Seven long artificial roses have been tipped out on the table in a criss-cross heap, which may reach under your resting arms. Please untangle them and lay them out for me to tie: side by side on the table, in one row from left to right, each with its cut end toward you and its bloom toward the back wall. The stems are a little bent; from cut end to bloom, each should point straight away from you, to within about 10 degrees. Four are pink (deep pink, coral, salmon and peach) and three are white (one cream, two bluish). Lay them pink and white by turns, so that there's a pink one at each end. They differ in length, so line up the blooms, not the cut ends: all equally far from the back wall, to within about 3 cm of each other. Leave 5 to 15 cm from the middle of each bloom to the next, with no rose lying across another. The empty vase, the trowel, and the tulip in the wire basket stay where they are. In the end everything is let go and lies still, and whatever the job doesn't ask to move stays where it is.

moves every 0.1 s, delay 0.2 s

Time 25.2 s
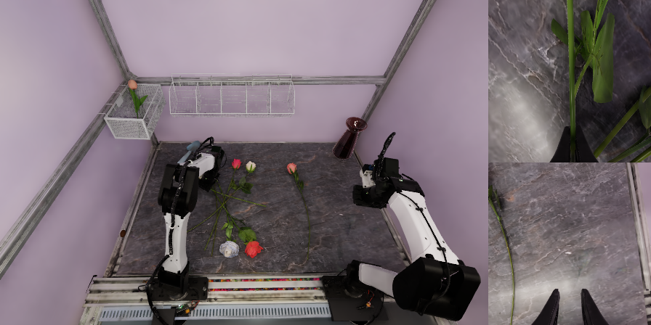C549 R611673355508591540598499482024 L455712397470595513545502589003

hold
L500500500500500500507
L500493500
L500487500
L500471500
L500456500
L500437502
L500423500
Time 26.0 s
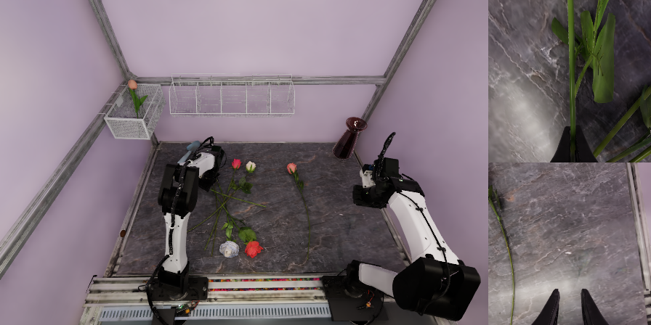C549 R611673355508591540598499482024 L455709397470595511545504589003

L499436497
L499454493
L498474489
L498484492
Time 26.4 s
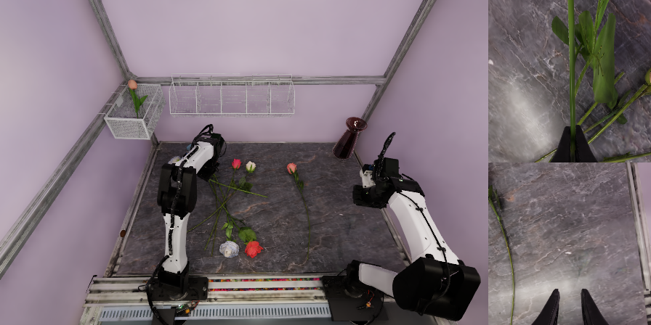C549 R611673355508591540598499482024 L456694400470594514545502589003

L499484496
L500484498
L500484500
L500485502503500500500
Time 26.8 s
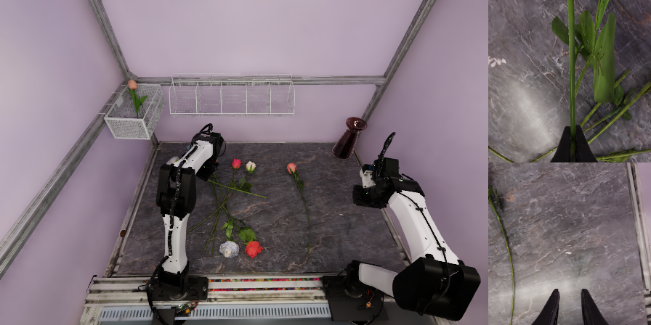C549 R611673355508591540598499482024 L455694397469595510545505589003

L501488502503500500500
L501494501
L500500500
L500503500
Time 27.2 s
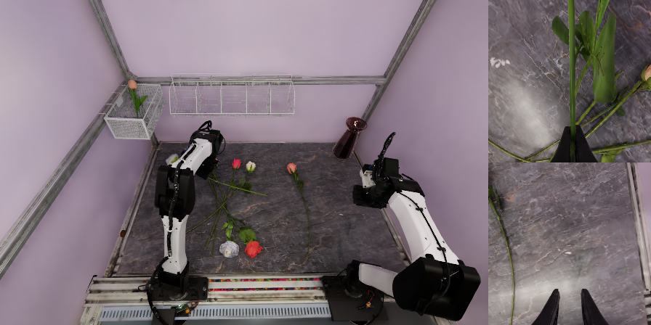C549 R611673355508591540598499482024 L455689398470594513545502589003

L500503500
L500503500
L500503500
L500503501
L499503501
L499503501
L499503500
L500502500
L508503499500503500500
L516503498500506500500
L529503496501511500500
L541502493501516500500
L535499494501514499500
